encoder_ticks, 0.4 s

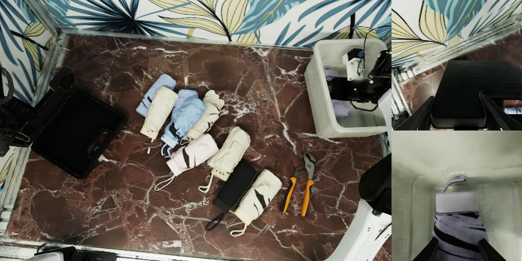R joints -15 142 124 -44 -20 -15, 582 -404 39, 48 21 -85, 12 -98 -18, 42. L joints 15 88 86 -70 -19 -50, 307 443 210, 19 41 -90, 92 -39 1, 73. Camera 149 4 764, 32 3 -95, 9 -100 0
1873,3669,3455,1548,1823,1878,42,2215,3044,3024,1252,1828,1480,73

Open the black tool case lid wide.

1878,3682,3440,1550,1807,1883,65,2385,3220,3287,1025,2007,1622,68
